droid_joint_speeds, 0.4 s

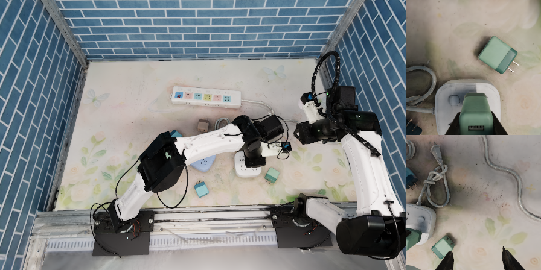R joints -6 62 63 -67 -8 -19, 239 -305 191, 39 11 -91, 25 -97 0, 48. L joints -65 126 109 -54 8 22, 185 -165 89, 1 -34 -94, -100 0 -1, 26. Camera -131 50 901, 46 -3 -89, -3 -100 1

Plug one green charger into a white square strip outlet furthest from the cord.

[0.00, 0.00, 0.00, 0.00, 0.00, 0.00, 0.49, 0.00, 0.09, 0.01, -0.01, 0.00, 0.00, 1.00]
